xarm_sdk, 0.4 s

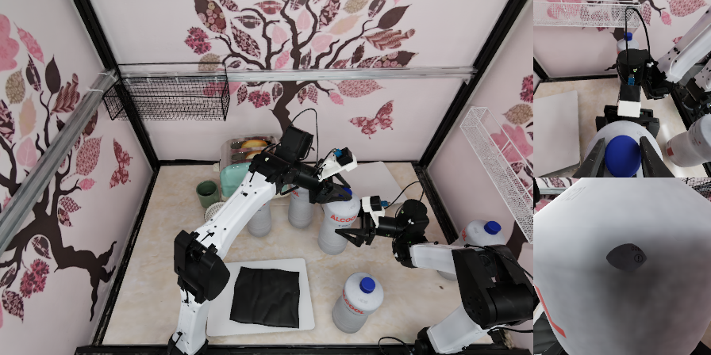R 320 -109 217, 21 98 0, 98 -21 0, 77. L 322 -102 342, -8 -90 -43, -100 8 2, 31. Camera -128 87 918, 66 1 -75, -1 -100 -2
right.set_servo_cartesian([319.6, -109.5, 217.5, -137.4, -89.6, 35.3])
right.set_gripper_position(688)
left.set_servo_cartesian([322.2, -102.0, 341.9, 177.4, -64.4, -92.0])
left.set_gripper_position(275)

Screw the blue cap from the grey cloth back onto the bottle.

right.set_servo_cartesian([312.9, -108.8, 217.9, -107.2, -88.2, 7.8])
right.set_gripper_position(328)
left.set_servo_cartesian([319.1, -104.5, 343.4, 178.2, -65.2, -93.7])
left.set_gripper_position(0)
